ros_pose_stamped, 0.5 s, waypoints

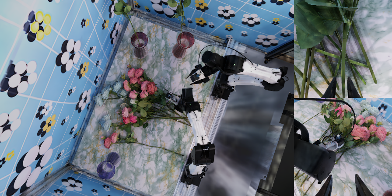R 242 -192 234, 49 58 -65, 77 -64 1, 35. L 243 -71 36, 29 -4 -96, -14 -99 0, 17. Camera 405 40 1210, 2 -6 -100, -93 -36 0
right_pose: {position: {x: 0.2416, y: -0.1924, z: 0.2345}, orientation: {x: -0.821, y: -0.389, z: -0.379, w: 0.173}}
right_gripper: {position: 0.0355}
left_pose: {position: {x: 0.2428, y: -0.0715, z: 0.0364}, orientation: {x: 0.987, y: -0.068, z: 0.148, w: 0.008}}
left_gripper: {position: 0.0171}

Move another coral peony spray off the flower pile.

right_pose: {position: {x: 0.2416, y: -0.1924, z: 0.2346}, orientation: {x: -0.821, y: -0.389, z: -0.380, w: 0.173}}
right_gripper: {position: 0.0358}
left_pose: {position: {x: 0.2430, y: -0.0718, z: 0.0358}, orientation: {x: 0.987, y: -0.070, z: 0.148, w: 0.008}}
left_gripper: {position: 0.0000}
